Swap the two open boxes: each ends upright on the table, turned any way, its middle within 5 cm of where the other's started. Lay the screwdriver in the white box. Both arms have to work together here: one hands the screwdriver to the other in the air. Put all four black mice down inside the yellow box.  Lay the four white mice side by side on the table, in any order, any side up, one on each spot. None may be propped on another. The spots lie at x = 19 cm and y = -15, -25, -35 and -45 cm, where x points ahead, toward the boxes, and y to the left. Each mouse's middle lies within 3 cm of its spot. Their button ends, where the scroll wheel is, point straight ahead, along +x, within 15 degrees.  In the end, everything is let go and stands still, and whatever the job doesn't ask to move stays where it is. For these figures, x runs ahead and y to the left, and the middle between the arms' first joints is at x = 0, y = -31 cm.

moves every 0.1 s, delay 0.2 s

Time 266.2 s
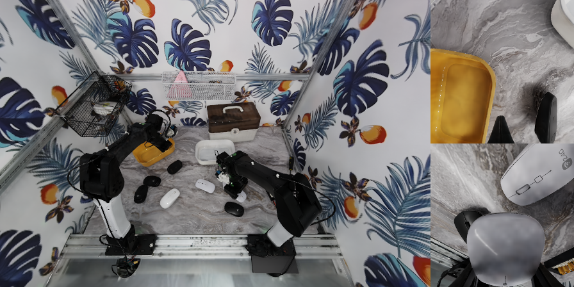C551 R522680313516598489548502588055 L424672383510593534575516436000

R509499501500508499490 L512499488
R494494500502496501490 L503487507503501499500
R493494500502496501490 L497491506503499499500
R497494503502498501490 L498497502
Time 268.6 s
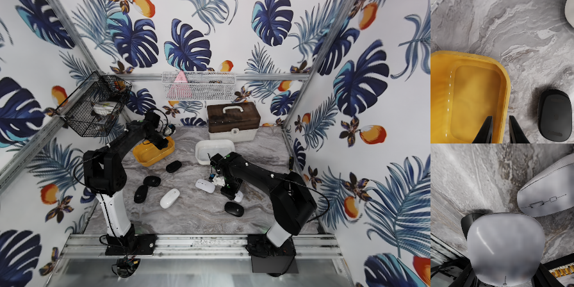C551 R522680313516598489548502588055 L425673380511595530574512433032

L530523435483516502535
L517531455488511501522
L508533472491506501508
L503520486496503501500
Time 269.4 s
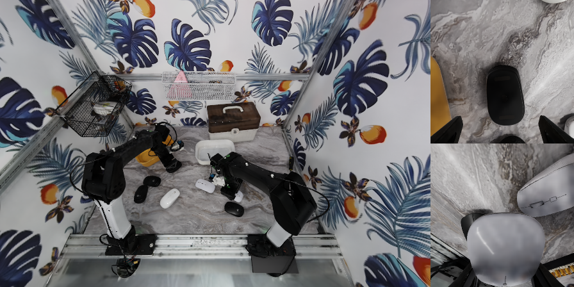C551 R522680313516598489548502588055 L435682361513598512561501421087

L500507489496502501500
L500506490497501501500
L501503493
L501501495
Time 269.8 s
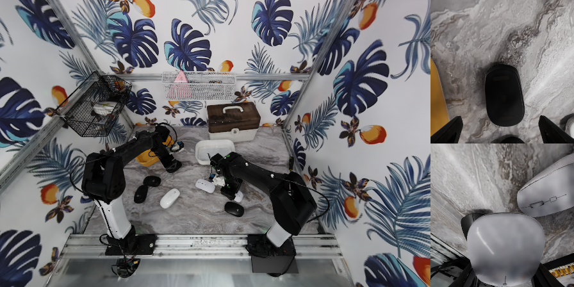C551 R522680313516598489548502588055 L435683360513599510561500421087

L501499498
L500498499
L500498499
hold
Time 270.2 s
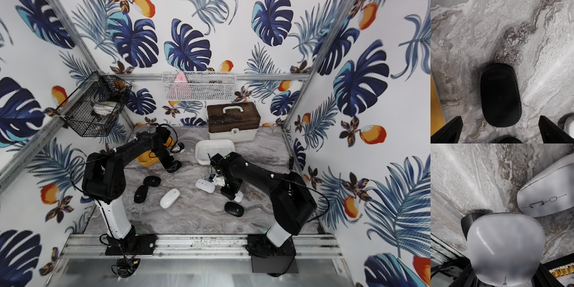C551 R522680313516598489548502588055 L435684358513599509560499420087

hold
hold
hold
hold
L499498501
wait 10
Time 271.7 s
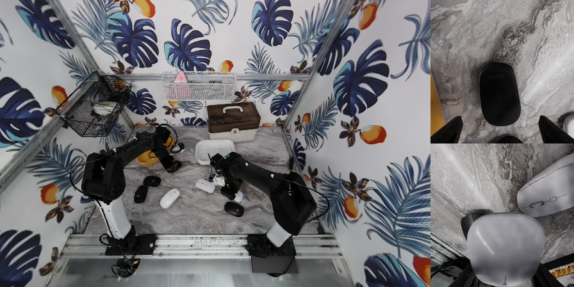C551 R522680313516598489548502588054 L435684358513599509560499420087

R501484498 L501508504500493500500
R503468497499499499490 L502515507501485499500
R488458498500482500490 L503526508501483499500
R472455500501465501490 L504536507500485500500
R458473498500447500490 L505537506500490500500
R453492497499437498490 L505538506499494500500
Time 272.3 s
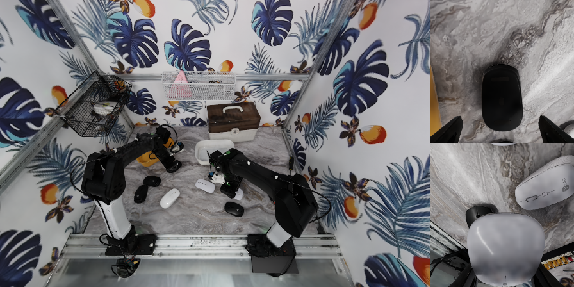C551 R518670314516599494536500593054 L435687359512599511569500428087

R452510498498433495490 L503533504498496501500
R450516500499431495490 L502527503
R445515504500430499490 L502522502
R441513506501429501490 L502521500
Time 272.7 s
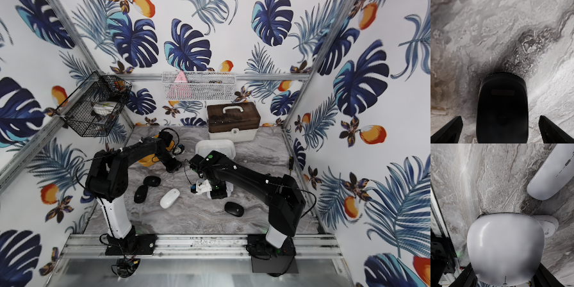C551 R502669311519598503473502596054 L436693360512599512572500431087

R438515507501428502490 L501521498497499501460
R436517507502428502490 L501521497497500501460
R437528506502431502490 L501519497497500501460
R439537506502434502490 L501519497497500501460
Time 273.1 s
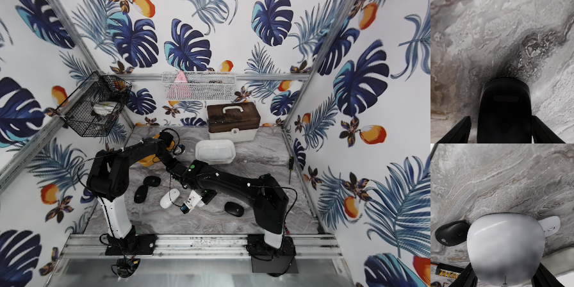C551 R487672310513598513422502563054 L436694361512598514573501431063

R456544505501452501490 L500502494496500501460
R471547505501469501490 L499486491494500502460
R484534504500483501490 L491458496496501503490
R490522503500491501490 L483431505499502503490
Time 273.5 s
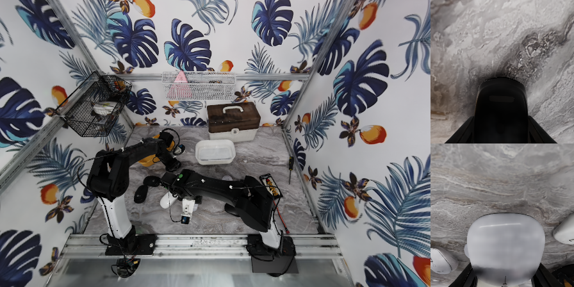C551 R473682310503598518401501511054 L436694361511599513573501431057

R491511503500495501490 L460429523506504505490
R494509502500497501490 L436437531509506508490
R496509501 L416462534509507511490
R497509500 L410481536509508512490
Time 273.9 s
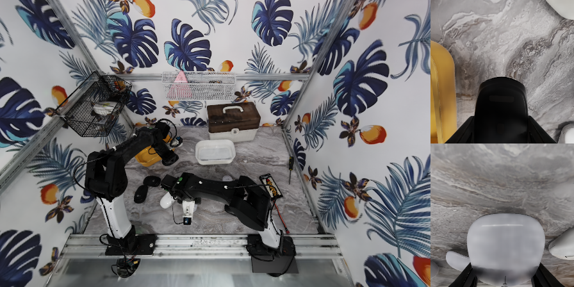C551 R470687311500598520400500501054 L428675367509598516572505430057

R498509500 L415499538508509512490
R499507499 L420511541508510512490
R500504499 L440522535506509509490
L458526529506507507490
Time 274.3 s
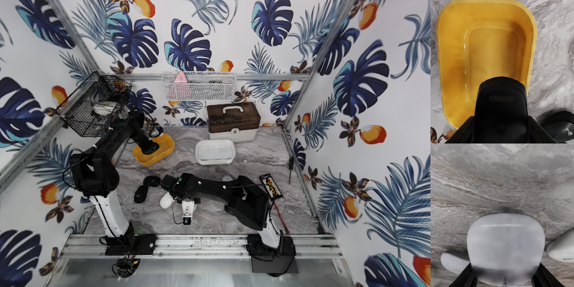C551 R469689312501598520400501499055 L399670378499597525569519430057

L479517520505506504490
L492509515504505503490
L497506510502503502490
L498507507
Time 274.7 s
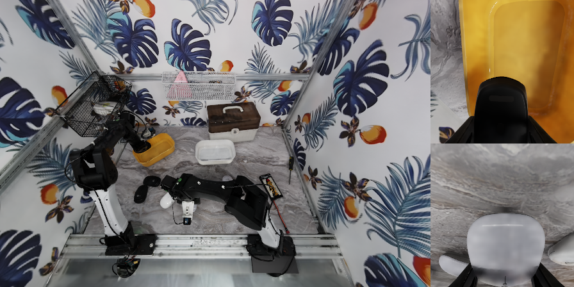C551 R469689311500598519400501499055 L389675383496596528565524428057

L498507506
L498507506
L498505505
L498502504
